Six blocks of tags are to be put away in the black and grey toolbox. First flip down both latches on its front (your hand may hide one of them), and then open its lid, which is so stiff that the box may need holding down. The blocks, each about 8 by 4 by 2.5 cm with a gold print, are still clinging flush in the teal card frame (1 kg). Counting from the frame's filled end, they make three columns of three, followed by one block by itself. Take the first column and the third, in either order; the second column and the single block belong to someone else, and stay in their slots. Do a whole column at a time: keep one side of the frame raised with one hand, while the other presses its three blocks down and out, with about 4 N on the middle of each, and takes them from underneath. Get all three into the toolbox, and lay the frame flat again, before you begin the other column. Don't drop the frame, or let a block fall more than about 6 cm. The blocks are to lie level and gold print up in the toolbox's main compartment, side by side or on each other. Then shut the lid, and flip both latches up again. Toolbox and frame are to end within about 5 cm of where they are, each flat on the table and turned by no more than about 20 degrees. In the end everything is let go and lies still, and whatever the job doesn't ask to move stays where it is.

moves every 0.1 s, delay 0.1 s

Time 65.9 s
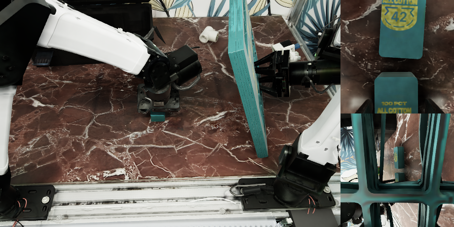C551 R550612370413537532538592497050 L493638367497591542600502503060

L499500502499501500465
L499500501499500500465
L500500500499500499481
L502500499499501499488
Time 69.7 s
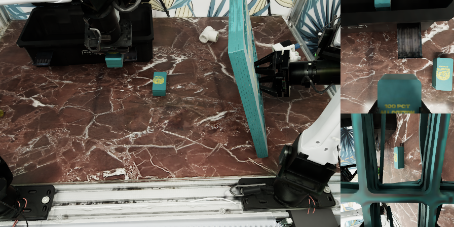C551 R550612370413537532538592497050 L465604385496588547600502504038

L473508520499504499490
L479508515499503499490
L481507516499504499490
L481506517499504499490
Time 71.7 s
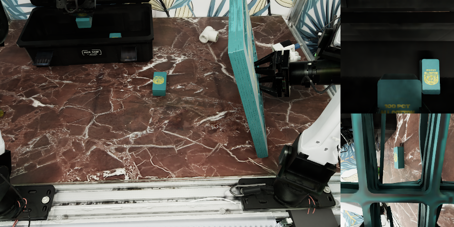C551 R550612370413537532538592497050 L434608434493585552600502509038

L504559514491502497490
L505548510492502497490
L505543507494502497490
L504538505495502497490
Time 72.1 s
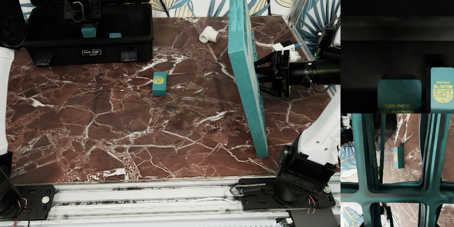C551 R550612370413537532538592497050 L434620438493589546600503510038

L504537503495502497490
L504539503495502498490
L504539502495502498490
L505536502496502498490
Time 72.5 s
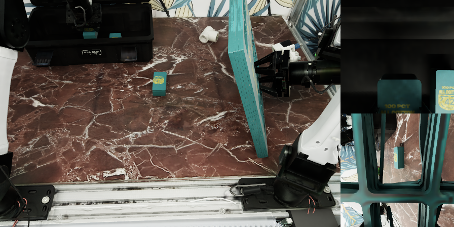C551 R550612371413537532538592497050 L434624439494589544600502510038

L504533502496502498490
L504533502496502498490
L504535500495502498490
L504536500495502498490
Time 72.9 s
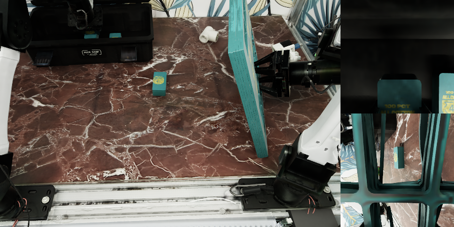C551 R550612371413537532538592497050 L434628440493590543600503509038

L504531500496502497490
L504527500497502497490
L503525500497502497490
L503526498496502498490
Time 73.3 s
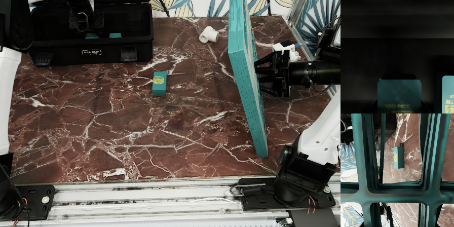C551 R550612371413537532538592497050 L434629440494590543600502509038

L503527497495502498490
L503527497495502498490
L502525496495502498490
L502517497497501499490
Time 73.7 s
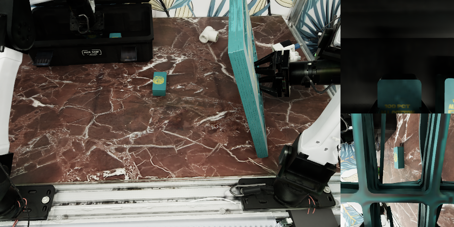C551 R550612371413537532538592497050 L434633440495591542600502508038

L501507498
hold
L501497501
L501498500
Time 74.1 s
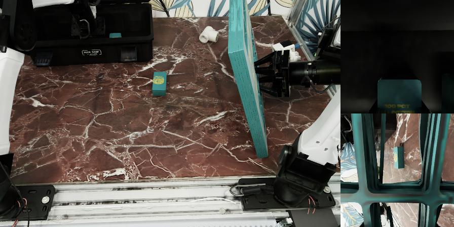C551 R550612371413537532538592497050 L435636440496591540600501508038

hold
hold
L500498500
L500498500
L500498500
L501498500
L500498500
L500498500
L500498500
L500498500
L500498500
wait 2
L500498500500500500518
L500498500500500500518
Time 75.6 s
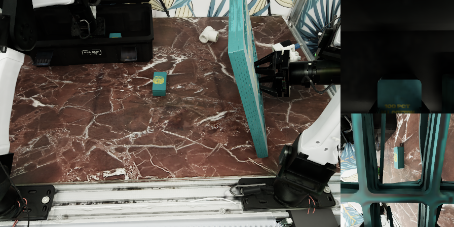C551 R550612371413537532538592497050 L435637440496591540600501508039

L500498500500500500514
hold
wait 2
L499476497501500500500
L498454493502500501500
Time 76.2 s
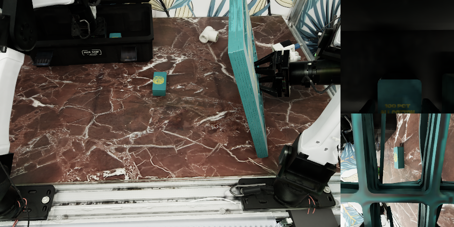C551 R550612371413537532538592497050 L434637439496592540600501508055

L499431489506499501500
L501413488512499500500
L502416476513498500500
L503434460510498500500
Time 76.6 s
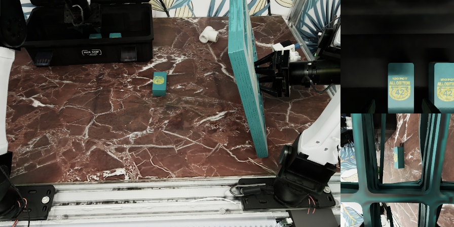C551 R550612371413537532538592497050 L434619436496589545600500508055

L504467453503498500500
L504490455
L502502459499497500500
L501504472500497501500
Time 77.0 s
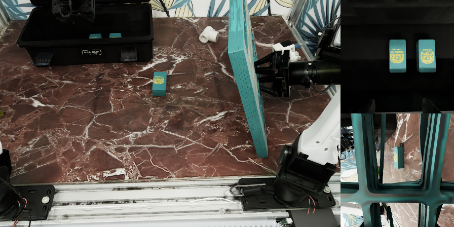C551 R550612371413537532538592497050 L436606420497588548600500507055

L505500474501496500500
L509497472502496500500
L511499463500496500500
L509497472501497500500
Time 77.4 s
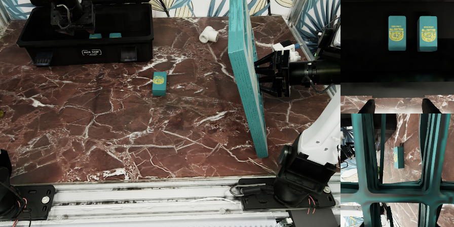C551 R550612371413537532538592497050 L438607409496589544600500508055

L516499478501497500500
L522505480500497501500
L531510477499498501500
L522508482
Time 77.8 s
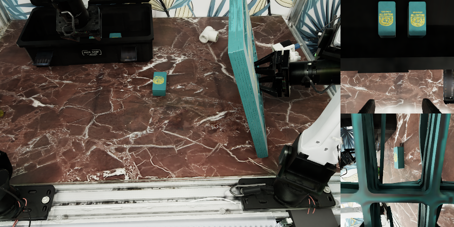C551 R550612371413537532538592497050 L445607402497590544600500507055

L522507487499498502500
L525508491499498502500
L533510492499499502500
L529510495
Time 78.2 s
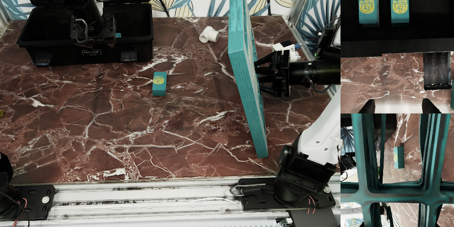C551 R550612371413537532538592497050 L455608397499590544600499505055

L529514497498499502506
L529515497498498503506
L536515498498499503500
L530514496
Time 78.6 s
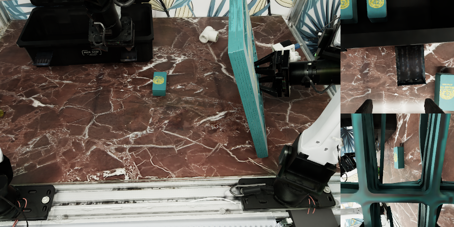C551 R550612371413537532538592497050 L466610396500590543600499502060

L529517494499499502500
L527520494499499503500
L532522495
L528521496
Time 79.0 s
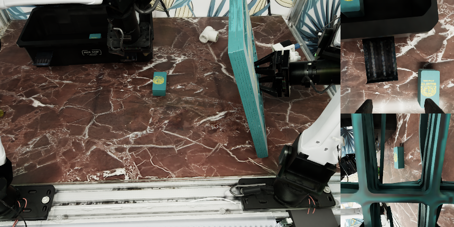C551 R550612371413537532538592497050 L478613394502591542600499499060

L521522494500498503500
L513521495500497503500
L512520497501497502500
L512521497501498502500
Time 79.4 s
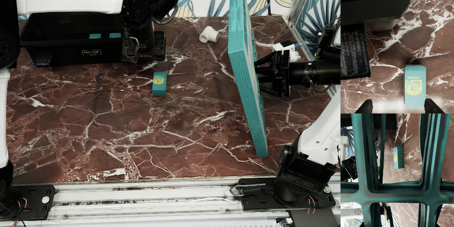C551 R550612371413537532538592497050 L485617391502591541600499497060

L511520498501498502500
L509519499501498503500
L506518499500498503500
L506518499500498503500
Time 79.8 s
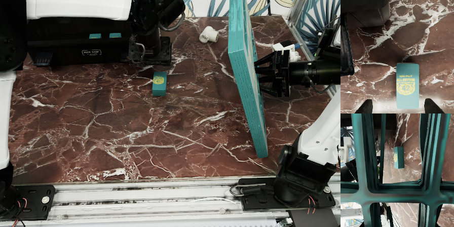C551 R550612371413537532538592497050 L489620389502591541600499497060

L507515500501498502500
L508515500501498502500
L506513501501498502500
L504512502501498502500
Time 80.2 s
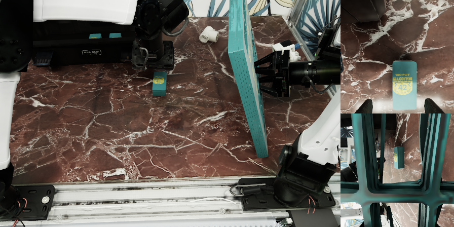C551 R550612371413537532538592497050 L491622388502592540600499497060

L502509503502498502500
L501509503502498502500
L501509503501498503500
L501509502501498503500
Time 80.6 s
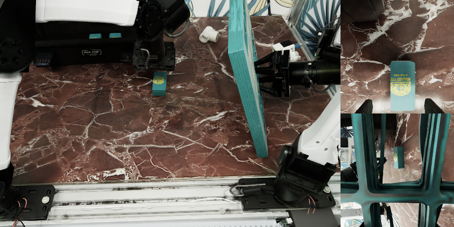C551 R550612371413537532538592497050 L491623389502591540600499497060

L500509501
L499506500
L499502501
hold
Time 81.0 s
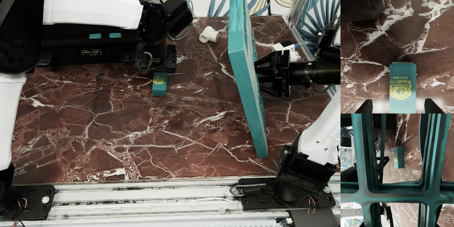C551 R550612371413537532538592497050 L491625389500591541600501498060

hold
hold
hold
hold
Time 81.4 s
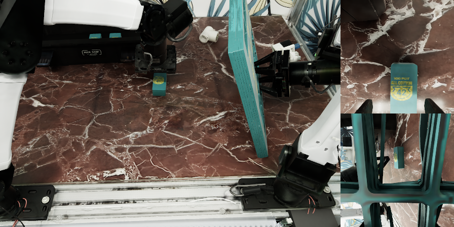C551 R550612371413537532538592497050 L491625389499591541600502499060

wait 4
L503513503500502500500
L507526506
L507533506500503500500
L505533505
L502527503
